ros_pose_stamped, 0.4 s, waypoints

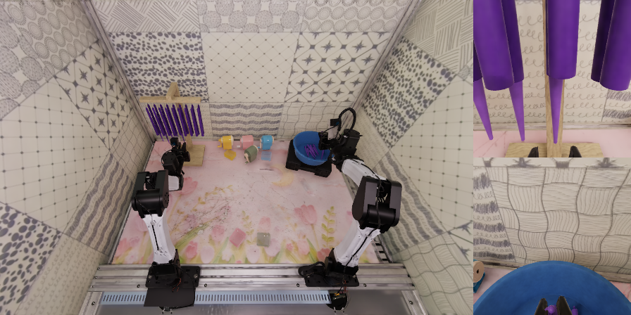R 565 -359 226, 95 17 -27, 17 -98 0, 9. L 566 339 153, 100 -2 -1, -2 -100 0, 21. Camera -119 61 881, 63 0 -77, 0 -100 0
right_pose: {position: {x: 0.5653, y: -0.3588, z: 0.2259}, orientation: {x: -0.793, y: -0.069, z: -0.603, w: 0.054}}
right_gripper: {position: 0.0086}
left_pose: {position: {x: 0.5664, y: 0.3391, z: 0.1527}, orientation: {x: 0.712, y: -0.006, z: 0.702, w: 0.006}}
left_gripper: {position: 0.0215}

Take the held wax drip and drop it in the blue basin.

right_pose: {position: {x: 0.5806, y: -0.3581, z: 0.1571}, orientation: {x: -0.867, y: -0.072, z: -0.491, w: 0.044}}
right_gripper: {position: 0.0000}
left_pose: {position: {x: 0.5920, y: 0.3402, z: 0.1475}, orientation: {x: 0.716, y: -0.007, z: 0.698, w: 0.006}}
left_gripper: {position: 0.0218}
